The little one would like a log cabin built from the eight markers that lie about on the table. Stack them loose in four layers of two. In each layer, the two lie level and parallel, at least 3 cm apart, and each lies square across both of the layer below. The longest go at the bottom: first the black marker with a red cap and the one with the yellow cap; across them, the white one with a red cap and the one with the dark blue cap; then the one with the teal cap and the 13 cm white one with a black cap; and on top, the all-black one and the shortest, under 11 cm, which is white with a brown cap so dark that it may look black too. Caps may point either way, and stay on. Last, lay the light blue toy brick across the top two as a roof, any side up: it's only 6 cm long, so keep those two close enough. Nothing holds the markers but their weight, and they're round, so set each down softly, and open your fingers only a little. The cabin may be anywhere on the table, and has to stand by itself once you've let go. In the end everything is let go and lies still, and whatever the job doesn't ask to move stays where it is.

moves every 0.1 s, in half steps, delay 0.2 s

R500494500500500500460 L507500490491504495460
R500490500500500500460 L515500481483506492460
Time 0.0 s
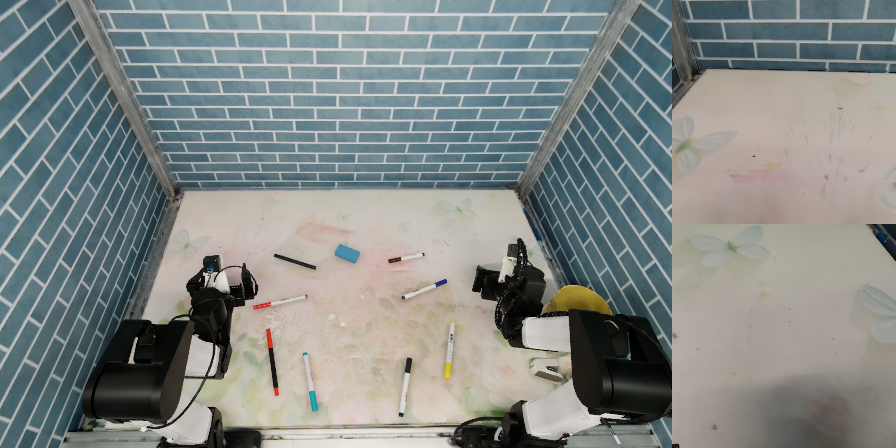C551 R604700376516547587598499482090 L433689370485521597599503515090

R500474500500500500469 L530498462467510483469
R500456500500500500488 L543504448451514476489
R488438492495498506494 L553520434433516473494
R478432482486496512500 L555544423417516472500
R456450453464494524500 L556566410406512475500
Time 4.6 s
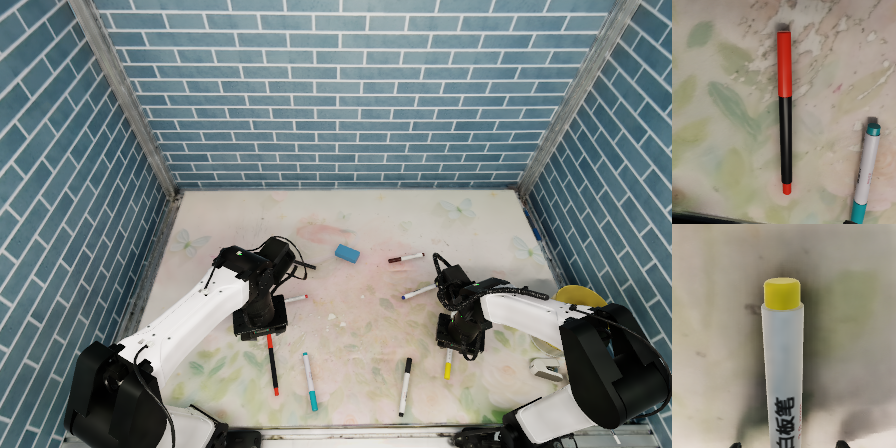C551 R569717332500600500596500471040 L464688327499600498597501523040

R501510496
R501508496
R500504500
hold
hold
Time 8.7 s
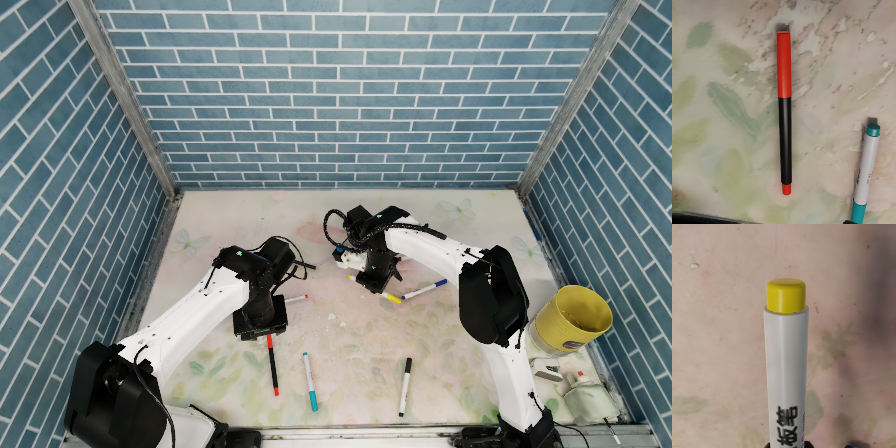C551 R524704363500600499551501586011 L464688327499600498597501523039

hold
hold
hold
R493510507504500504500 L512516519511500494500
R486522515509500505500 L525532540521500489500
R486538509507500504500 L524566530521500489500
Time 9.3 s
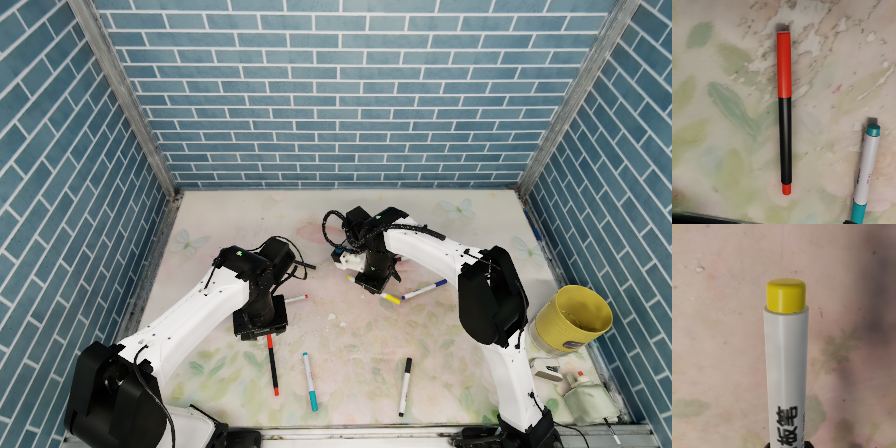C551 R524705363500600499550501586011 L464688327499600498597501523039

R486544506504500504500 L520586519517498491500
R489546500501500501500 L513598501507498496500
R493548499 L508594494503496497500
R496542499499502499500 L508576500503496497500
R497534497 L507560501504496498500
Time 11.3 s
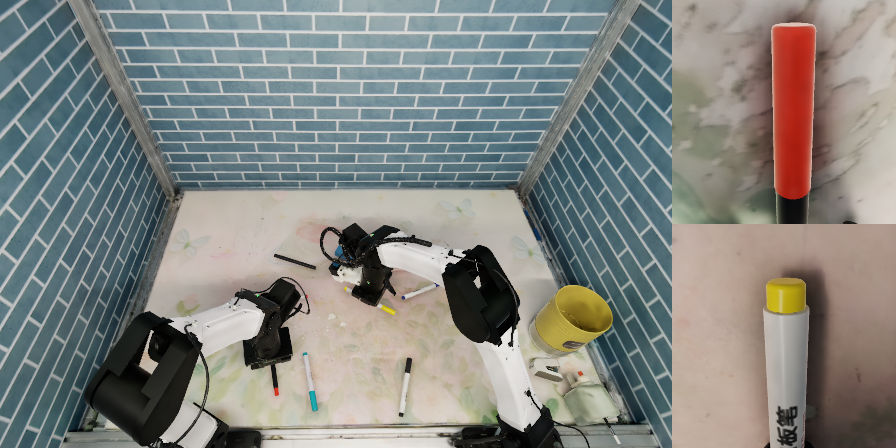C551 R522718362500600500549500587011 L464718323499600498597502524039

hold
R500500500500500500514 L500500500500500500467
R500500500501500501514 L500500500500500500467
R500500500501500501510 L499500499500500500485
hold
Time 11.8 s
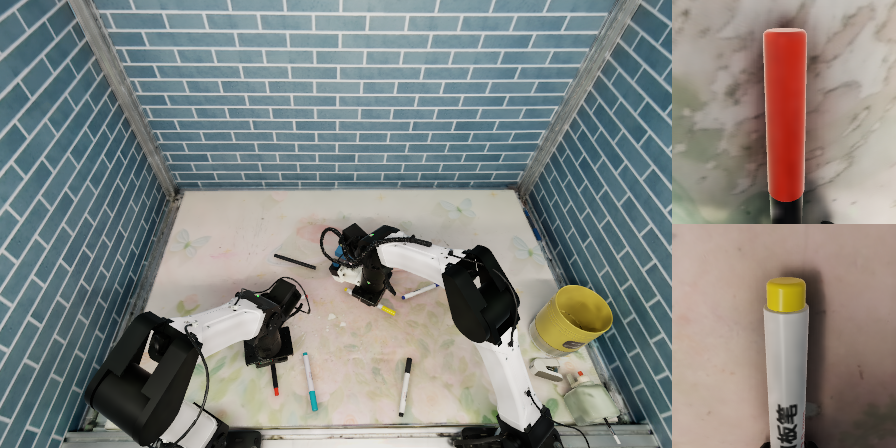C551 R522718362500600499550501587019 L465718324499600499597501524016

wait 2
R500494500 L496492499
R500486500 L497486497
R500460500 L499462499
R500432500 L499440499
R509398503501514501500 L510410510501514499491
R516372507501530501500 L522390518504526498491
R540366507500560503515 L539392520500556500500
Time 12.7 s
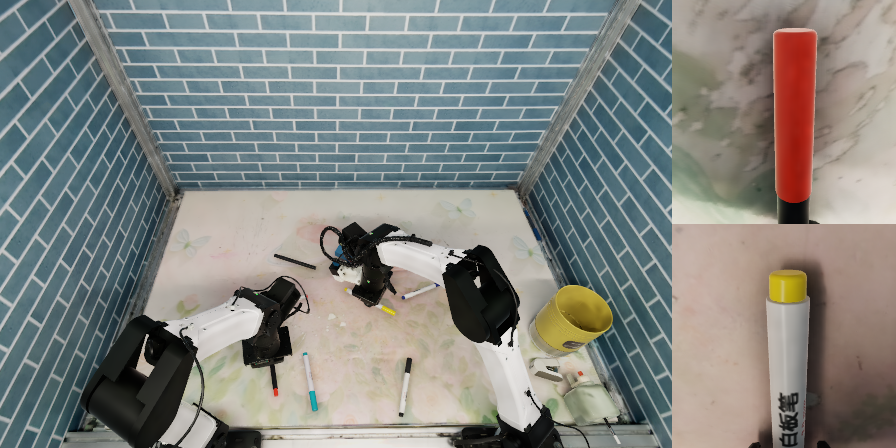C551 R522716362501600499550501586024 L464715323499600497597502524009

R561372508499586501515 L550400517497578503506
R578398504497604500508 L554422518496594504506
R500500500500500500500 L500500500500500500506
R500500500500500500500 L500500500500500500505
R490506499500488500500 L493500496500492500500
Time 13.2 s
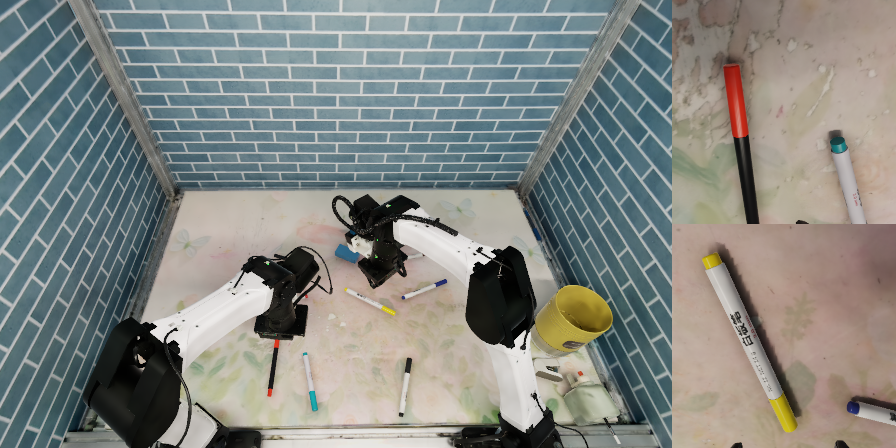C551 R528697365499600501578500563039 L475697330501600502600499490001

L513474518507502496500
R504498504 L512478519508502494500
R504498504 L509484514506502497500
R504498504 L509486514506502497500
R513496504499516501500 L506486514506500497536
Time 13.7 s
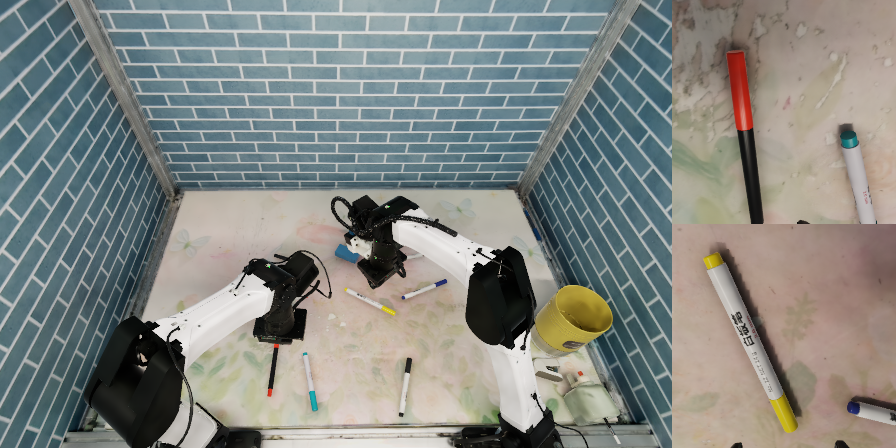C551 R526697365499600501575500566039 L473699328499600499600501493002

R521494506499530501500 L503490511506500497536
R540490510499560501500 L496496507506500497519
R553488508497584503500 L493498507507500496500
R562482506497600503500 L490508505508498494500
R565472506500610503500 L485518505510496493500
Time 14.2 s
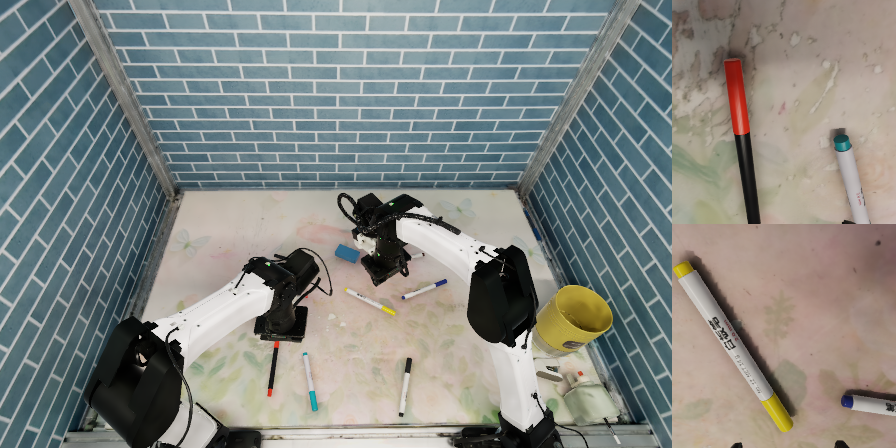C551 R530698367500600500585500552039 L474698329500600501600500493039

R564464508503614506500 L482534502508496494500
R562464506502614504500 L483544503508498494500
R562468503502616504500 L486552503507498496500
R562472503500616503500 L489556503507498496500
R564472502500616503500 L492554503506500497500
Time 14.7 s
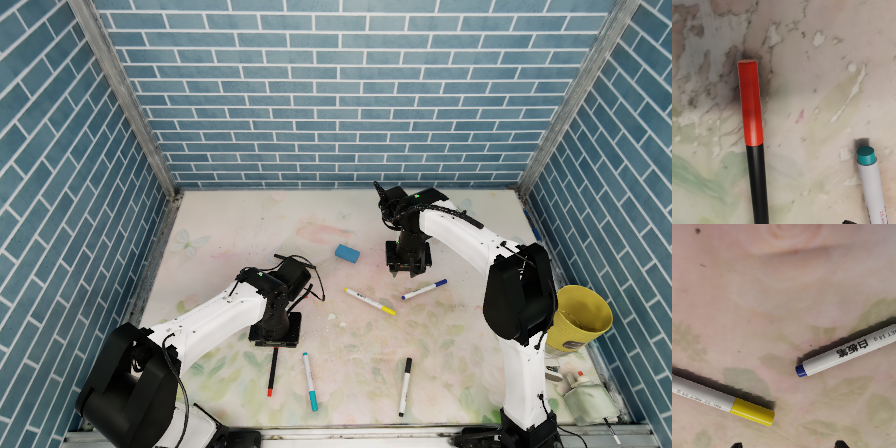C551 R542696369500600499600500495039 L471702328501600503600499494039

R564470502500616503500 L493554499501500499500
R562472501500614503500 L493548499
R561472499500610503500 L493542496497500500500
R548476495499590501500 L493530496497498500500
R537478493499570501500 L494522497
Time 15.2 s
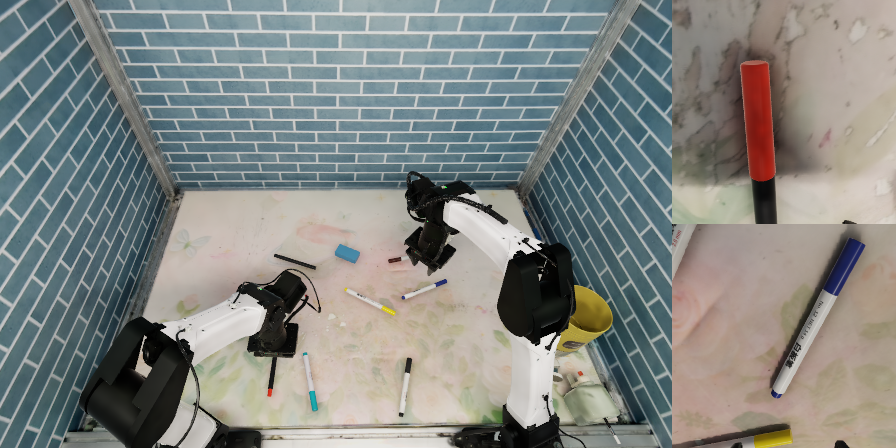C551 R556693373499600500568500427039 L468713326501600503600499495039

R519480491500544500500 L496516496
R510480490501526501500 L494512495
R505480491503514500500 L494512495
R505480491503508500500 L493510493
R504482490 L494512492
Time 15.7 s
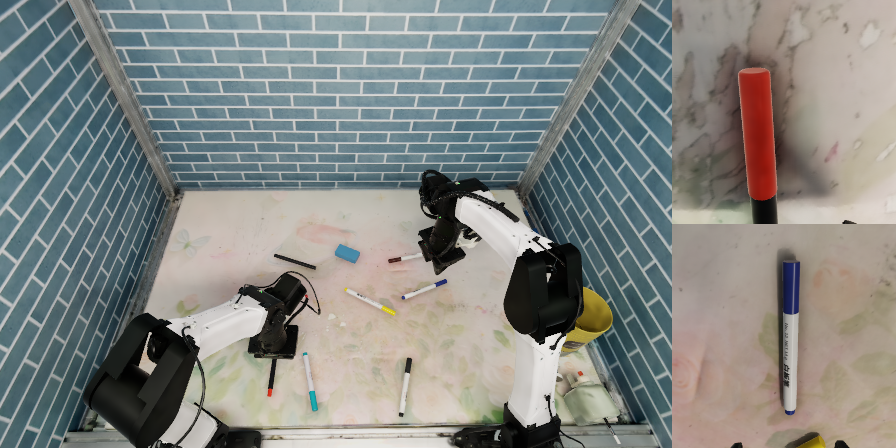C551 R561693374499600499538499408039 L468715327501600503600499495039

R505482491 L496510493
R505484491 L498506496
R504492493
R503502494
R503506497
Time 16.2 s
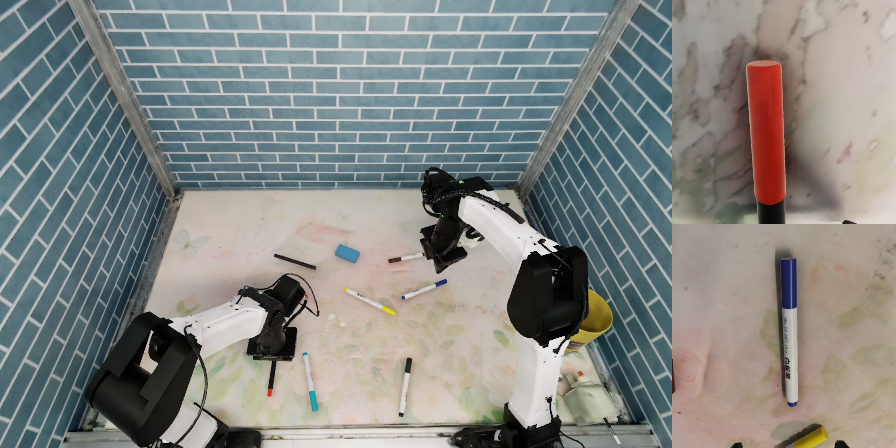C551 R561690373498600501536501407039 L467717326501600502600499495039

R503504500
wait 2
L496500493497500503500
L491502486493500504500
L489504482493500504500
L488508481492500506500
L488510481492500506500
L491508483493500504500
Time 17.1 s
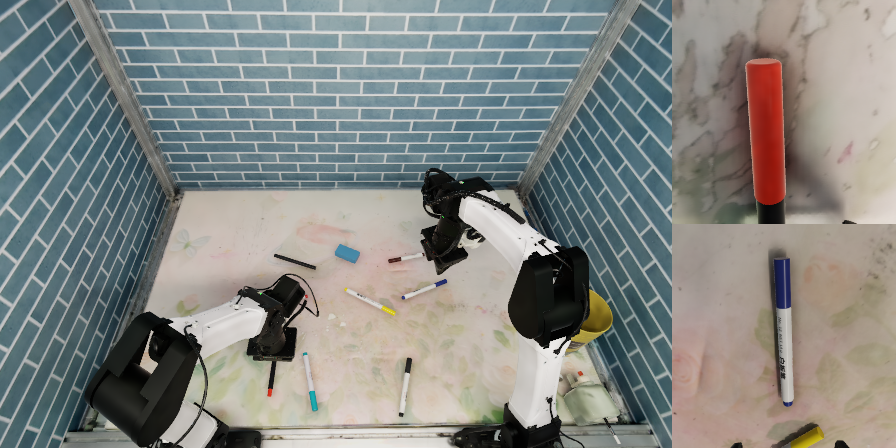C551 R562690372499600500536500407039 L467717325501600501600499496039

L492506488496500504500
L494504492
L496502493
L497502494
L497502494
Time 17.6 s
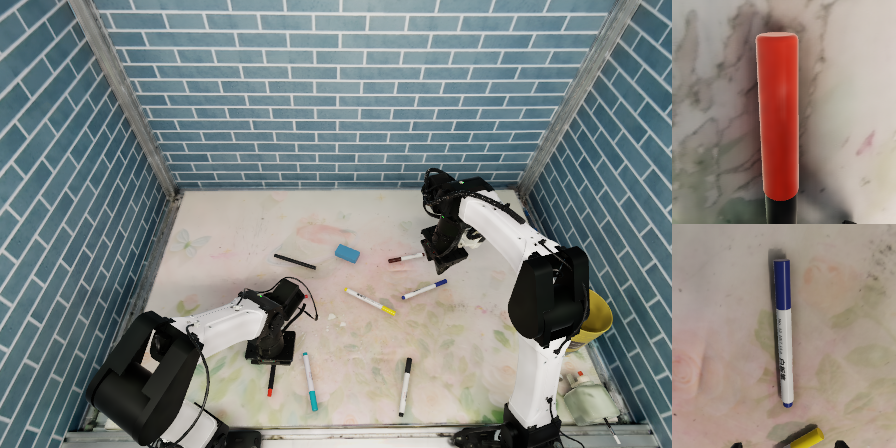C551 R562690372499600500536500407039 L466718324500600499600500496039

L497502494
L497500497
L497500497
hold
hold
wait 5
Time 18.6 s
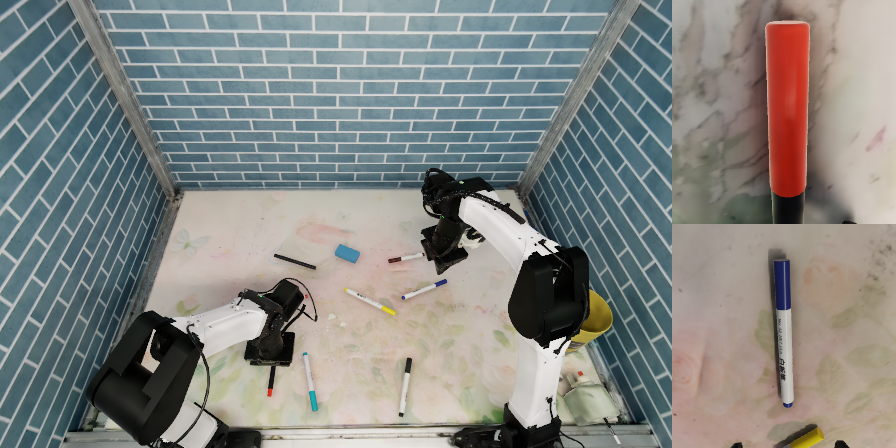C551 R562690372499600500536500407039 L466718323499600498600501496039

L501500501500500500467
L501500501500500500467
L501500501500500500485
hold
hold
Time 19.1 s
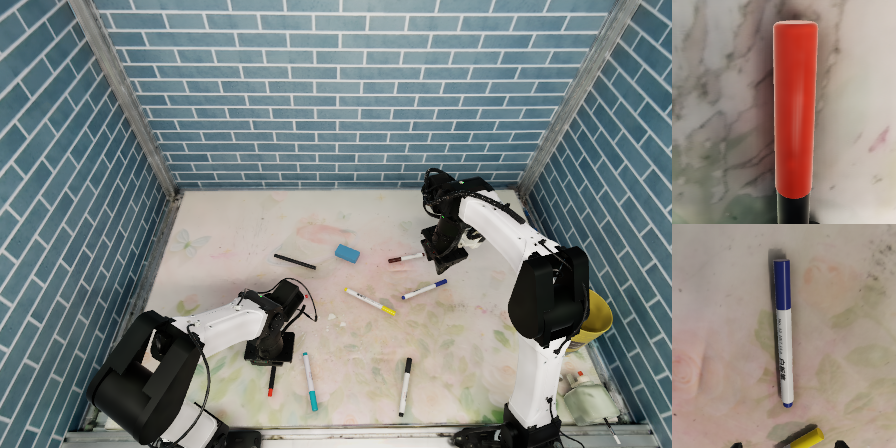C551 R562690372499600500536500407039 L466718323498600498600502496010

hold
L501492501
L501484501
L500462503
L503440506
L515414511503514497500
L523396513503528497500
L542396517501556499500
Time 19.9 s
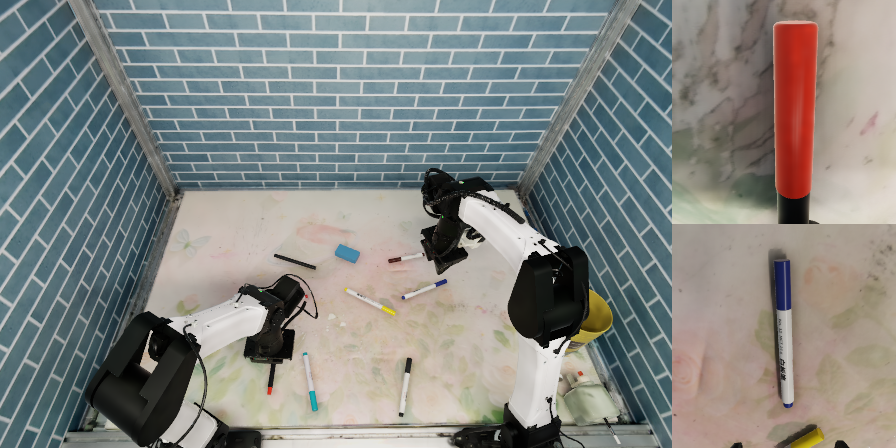C551 R562690372499600500536500407039 L466714324497600497600502496010

L554404518500578500500
L560426518497594503500
L562448519496602504500
L560474520495606506500
L563486523496608504500
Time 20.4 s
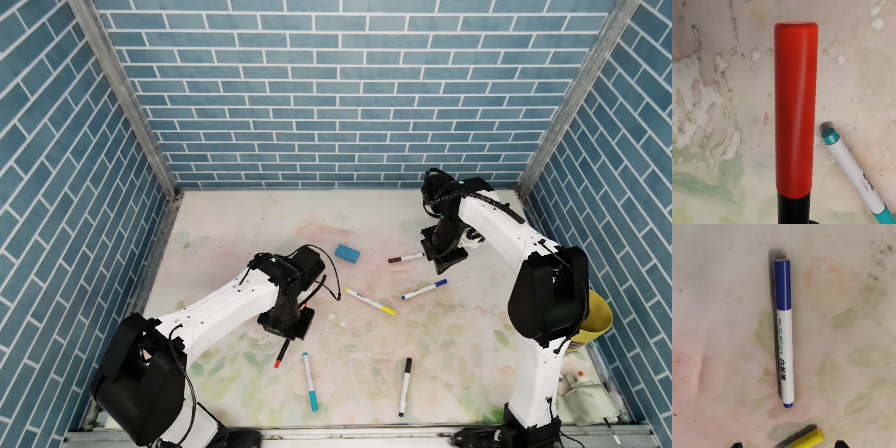C551 R562690372499600500536500407039 L478695331500600501592501460010

L566492529499608501500
L571492533500610500500
L573492536501610499500
L575492537500612497500
L575492534500612497500
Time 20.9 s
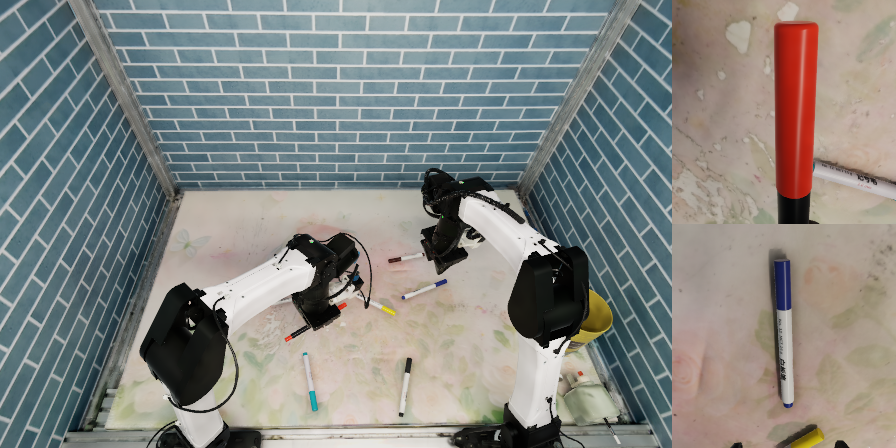C551 R562690372499600500536500407039 L491694337497600500549501413010

L573494533500612497500
L570498530499610499500
L567502527499606499500
L552516518499588499500
L537528510497570500500
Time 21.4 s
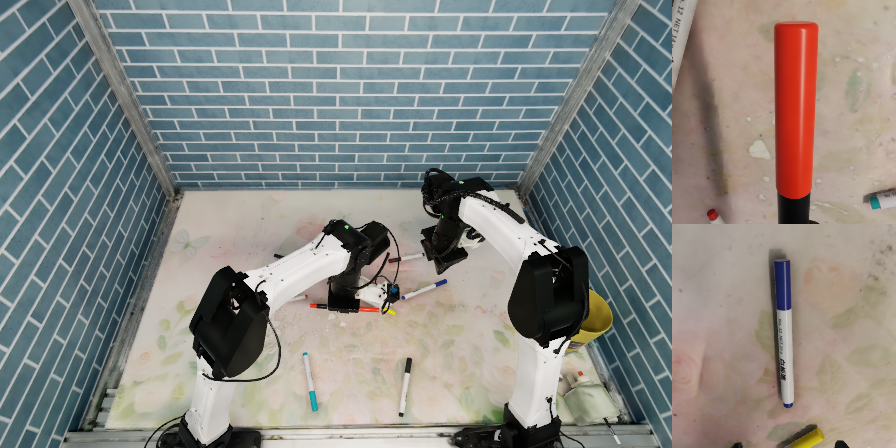C551 R562690372499600500536500407039 L506694345499600502486502401010

L521528501497546500500
L517522502500528497500
L516510504501516493500
L513504504501510493500
L510502501500508494500
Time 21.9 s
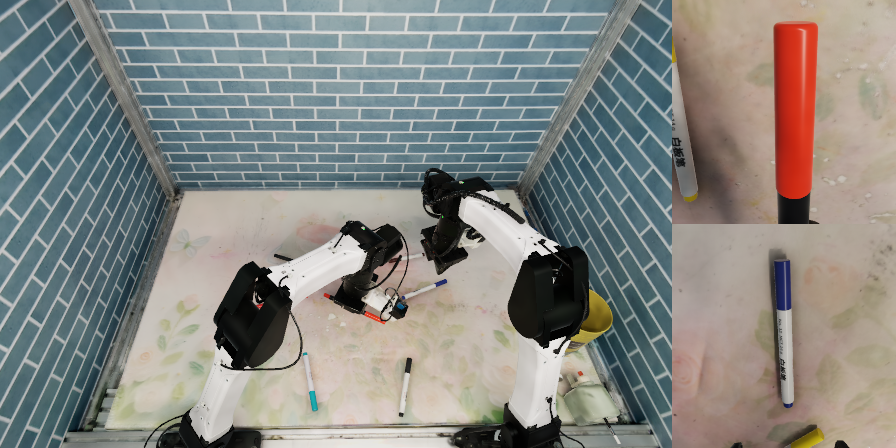C551 R562690372499600500536500407039 L511699347497600501455499411010

L507502498498506496500
L507502498498504496500
L507502498
L507502498
L506502497
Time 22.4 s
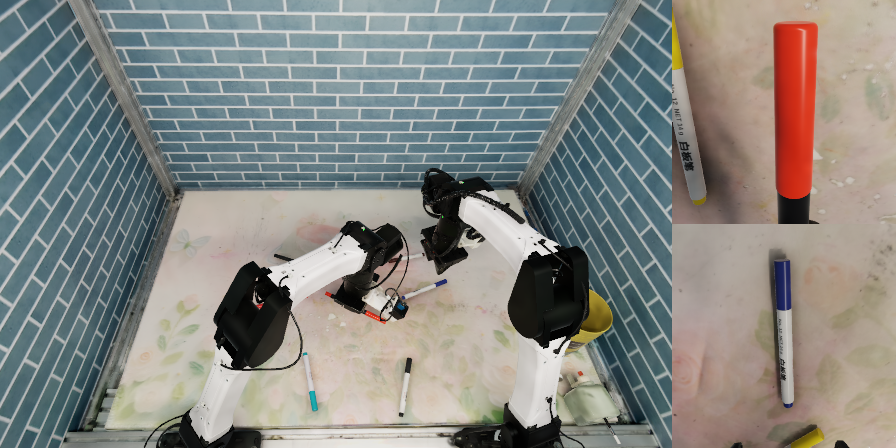C551 R562690372499600500536500407039 L511699348498600502453500412010

L504502496
L504502496
L503500497
hold
hold
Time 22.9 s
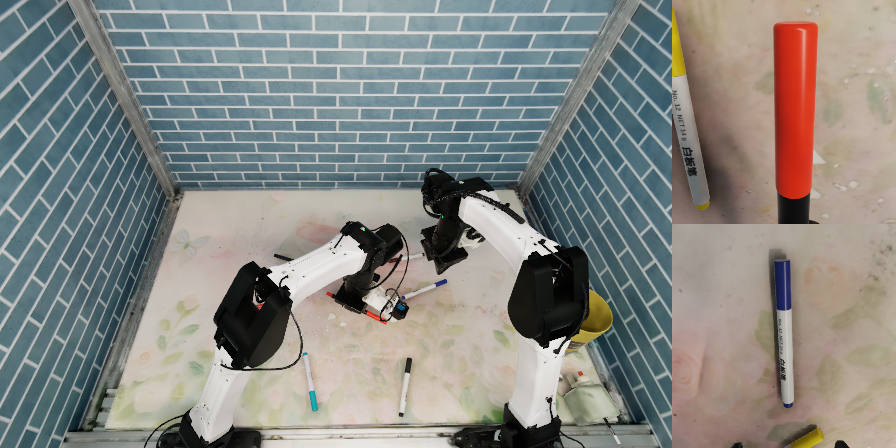C551 R562690372499600500536500407039 L512699348499600502452501412010

hold
hold
R492516520509498503500 L512516508504500496500
R486534539519498506500 L522532515508500491500
R486572533514498505500 L520556508507500493500
R489604515509496503500 L517572499504502496500
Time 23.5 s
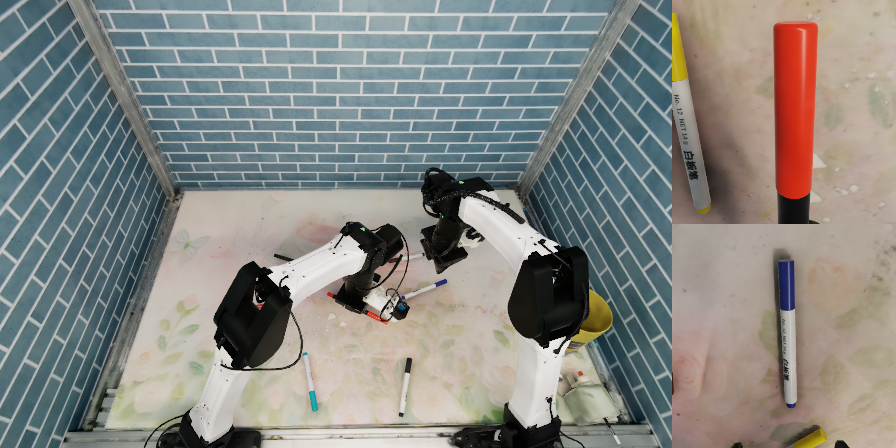C551 R561691374498600502536503407039 L513700348500600502452501412010

R492614500501496501500 L514572494501502499500
R494616492497496500500 L514568494500502500500
R496592493497496500500 L511550497
R496572493499496501500 L508538500501500499500
R494544495 L506526500
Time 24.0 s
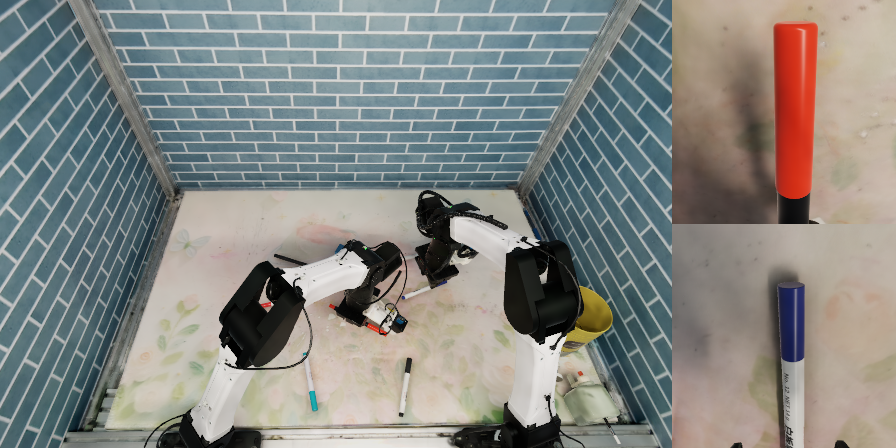C551 R562710373499600501536501407039 L514713346500600501450501413010

R494530495501498501500 L504520501500498500500
R494518495 L501516499
R496514493 L500514497
R497512492 L500510497
R497512489 L500508497
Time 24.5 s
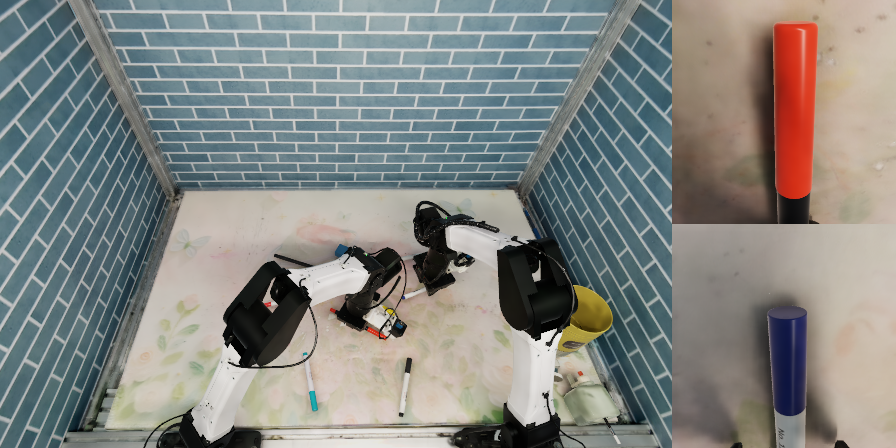C551 R562717373499600501536502407039 L514717346500600501450501413010

R497510489 L501506499
R497510489 L501506499
R497508489 L500506497
R496506493 L500504497
R496504496
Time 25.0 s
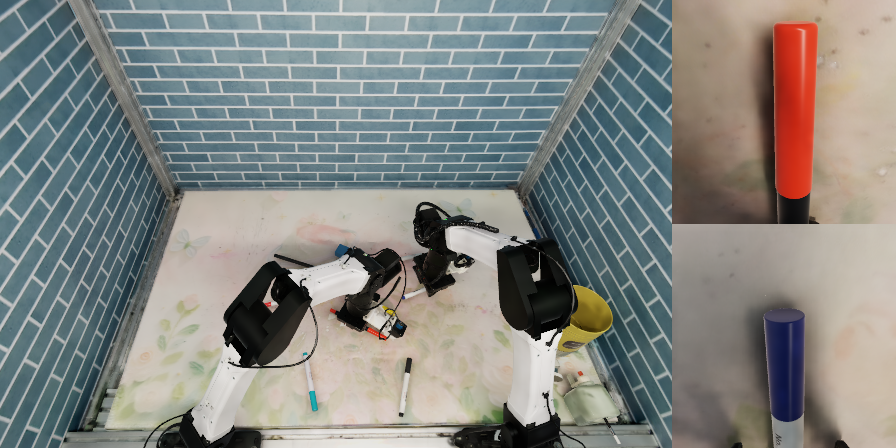C551 R562718372499600501537501407039 L514718346500600501450501413010

hold
hold
hold
R500500500499500501468 L499502499499500501514
R499500499499500501468 L499502499499500501514
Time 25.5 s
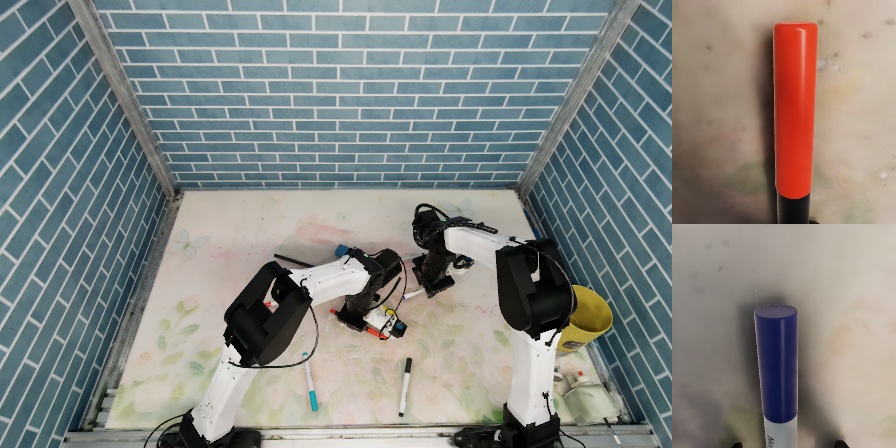C551 R561718372499600500537501407039 L514718346500600502451501413010

R500500500499500501484 L499502499499500501509
hold
hold
hold
L500494503
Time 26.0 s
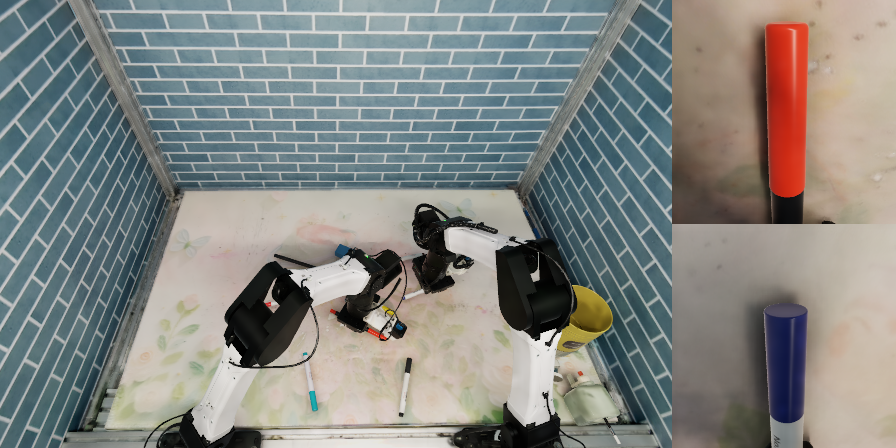C551 R561718371499600500537501407011 L514718345499600501451500413022

L500486503
L500460503
L500432503
R500494500 L478400512501490499500
R500486500 L451378517501480499500
R501466501 L401368528501460499517
R503446500 L360358547504440498517
R481420488500488497500 L334374555506428497509
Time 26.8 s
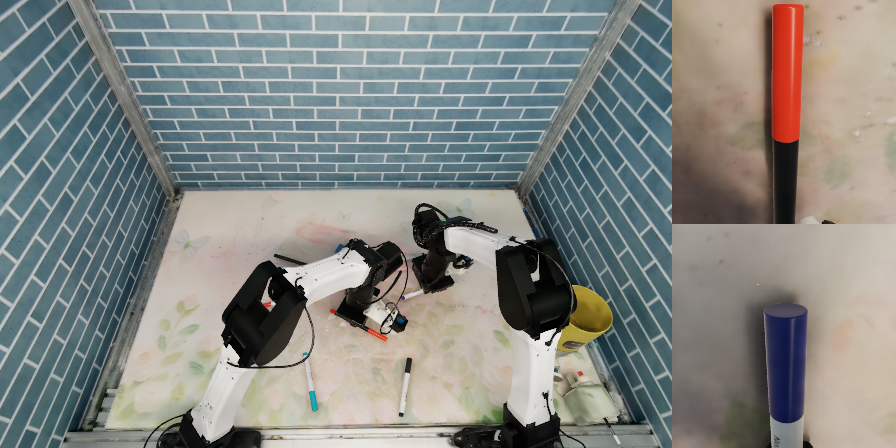C551 R561718371498600500537501407011 L511710346498600499455498411026

R461402472501474496500 L325400550503426500500
R416394444503450497500 L333438539501430501500
R381388422504430498500 L341462533500434503500
R371404413504420498500 L376472521501448501500
R374424413504418498500 L407470517504460501500
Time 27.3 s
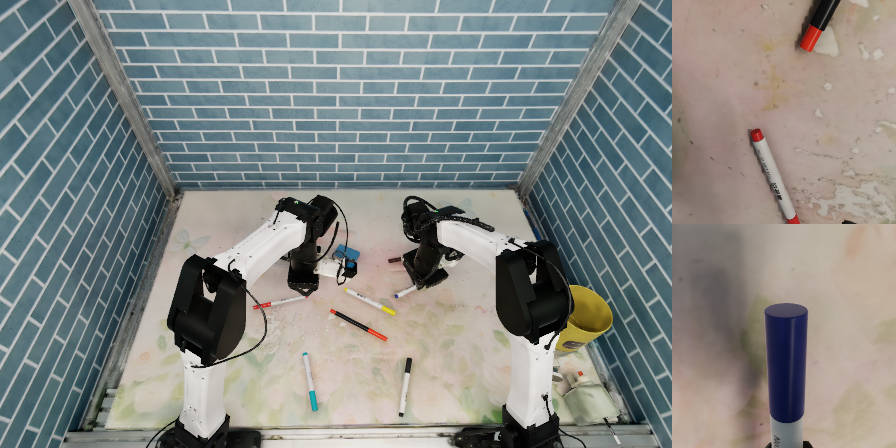C551 R551708368498600498552499414010 L480694359499600500500500400039

R410462430503436497500 L451466506506478500500
R439490448504450498500 L476464499508490500500
R474504475504472498500 L488466495508496500500
R494510492504486498500 L491466495508498500500
R501506501504496498500 L493466496508498500500
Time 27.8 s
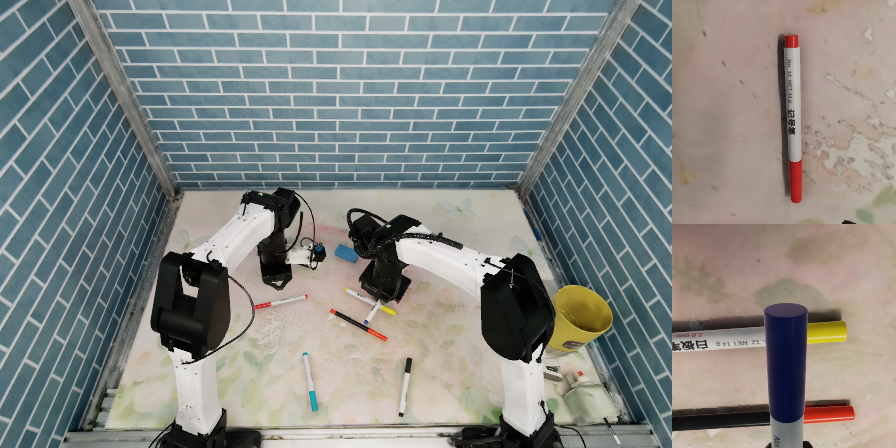C551 R527701353498600498585500447010 L466695363498600497521497402039

R504502504 L494464497508498500500
R503498506 L494470497506498500500
R504498504 L494482497
R504498504 L496494499
R504498504
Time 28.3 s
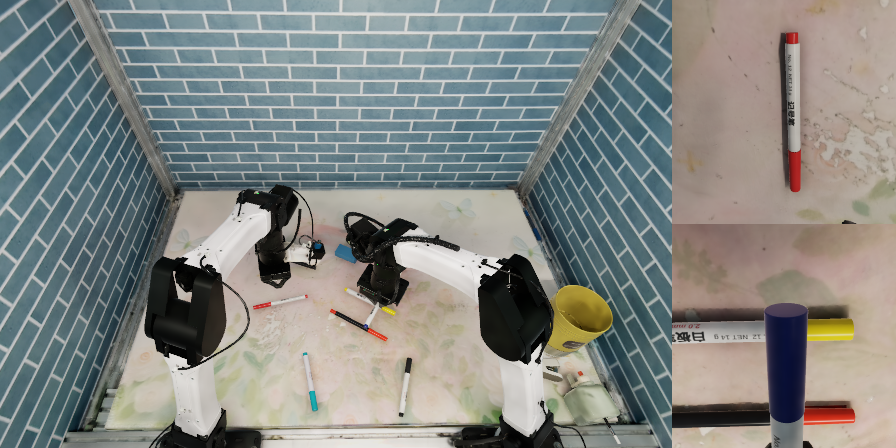C551 R527702353498600498586500449010 L466691362499600500522500402039

R504496504 L499498504
R504496504 L499498504
R504494504 L500498506
R503494503 L500500506
R503492503
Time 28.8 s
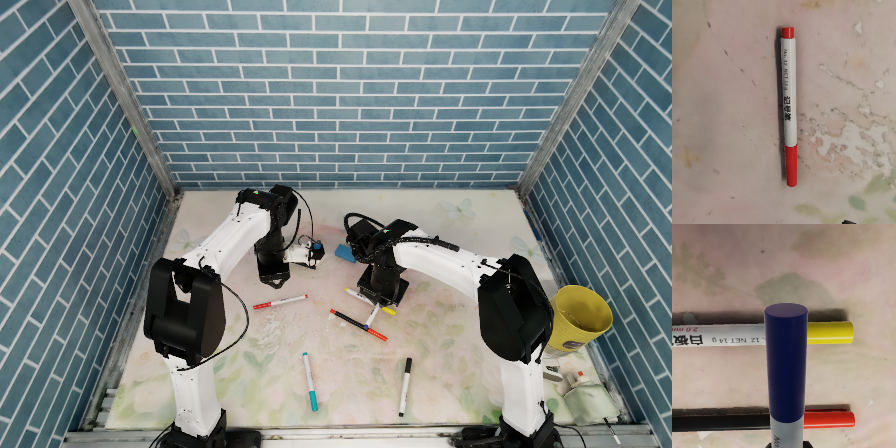C551 R527703353499600498586500449010 L466690362498600499522500402039

R501492501
R500492500
R500492500
R500492500
R492504506504500504500 L506520520510500498500
R486516512507500507500 L513536539520500494500
R486534506506498505500 L510574531515498495500
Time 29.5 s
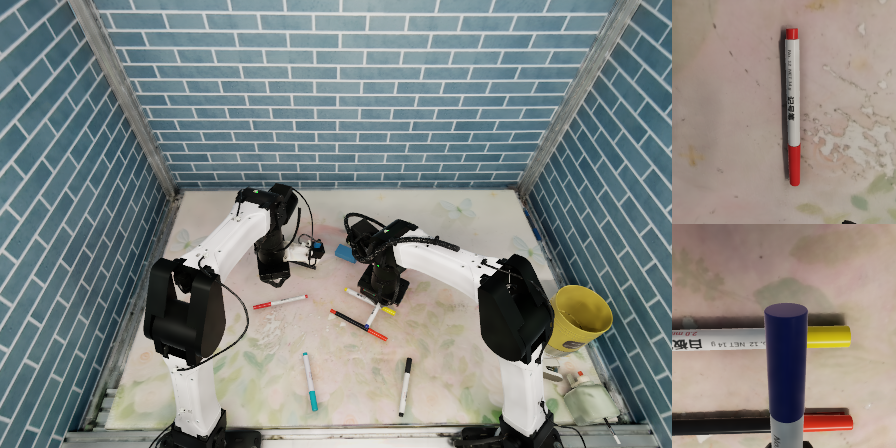C551 R527702353499600499586500449010 L466690362498600500522501402039

R487546499 L506600517511498497500
R490546493501498501500 L501612501504496498500
R490544490500498500500 L498616493500496500500
R488536495 L498600493497496500500
R491534495 L498584493497498500500
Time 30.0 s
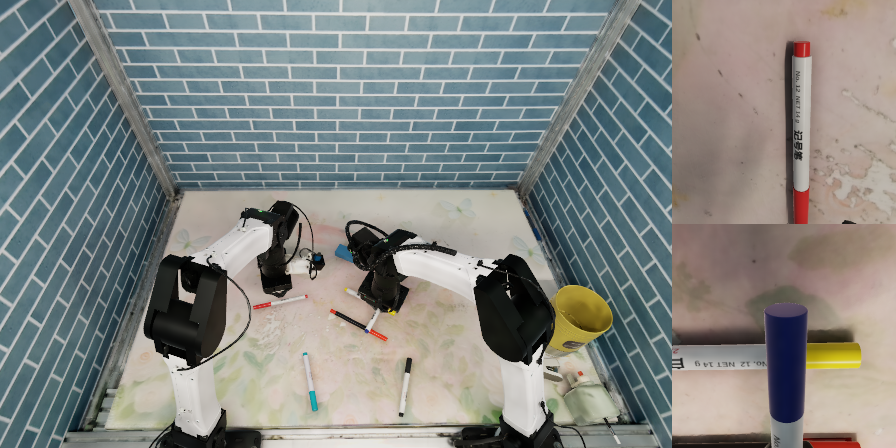C551 R528708352499600500586501450010 L466702363499600503523503403039

R493530496499498499500 L500558497
R494526495 L500540497499500501500
R494524495 L500528500
R497524494 L498524496
R496522493 L500520494
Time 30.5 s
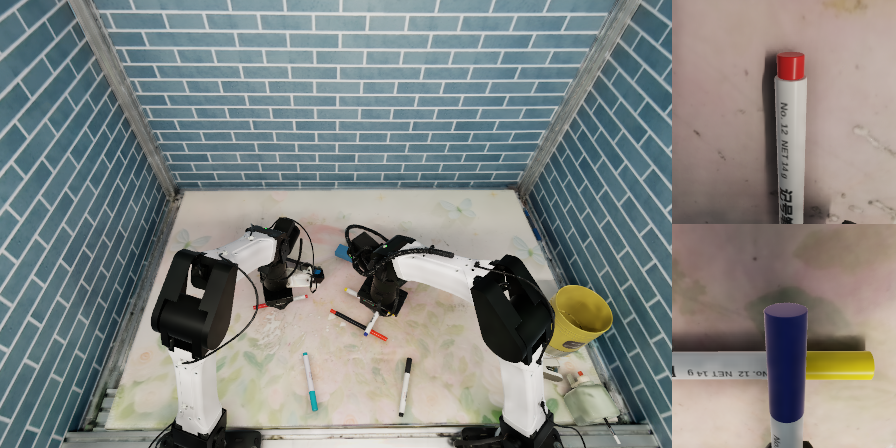C551 R527711352498600501587503450010 L465716361498600501524502403039

R494520495 L500516494
R496520493494498497500 L500516494
R496520493494498497500 L500516494
R497518494 L500516494
R496512496 L498512493
R496504499 L500508494
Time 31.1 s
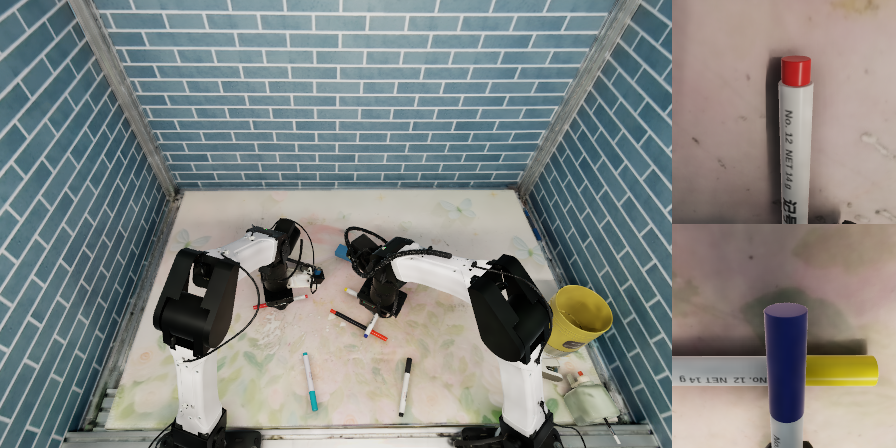C551 R527713352498600501587502450010 L465717361498600501524502403039

R496498502
R496498502
R496498502
R496498502
hold
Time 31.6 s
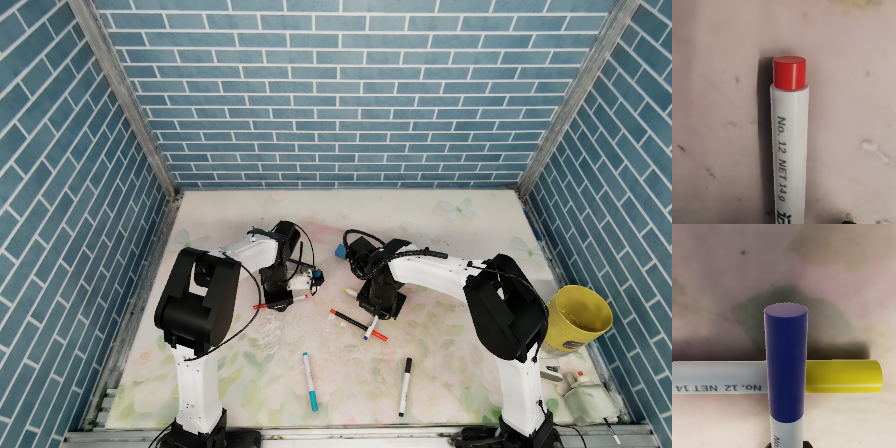C551 R527715351499600499587500451010 L465718361498600501524501403039

hold
hold
hold
hold
R503502500 L500500500500500500486
R503504500 L500500500500500500486
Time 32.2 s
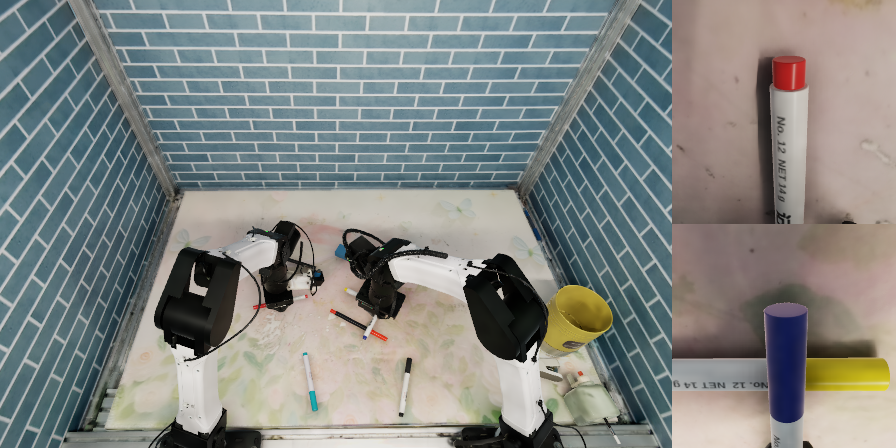C551 R526714351498600499587501451010 L465718361498600500524501403039

R501504499501502499514 L500500500500500500474
R501504499501502499514 L500500500500500500481
R503504500501502499510 L500500500500500500492
R503504500
R503504500
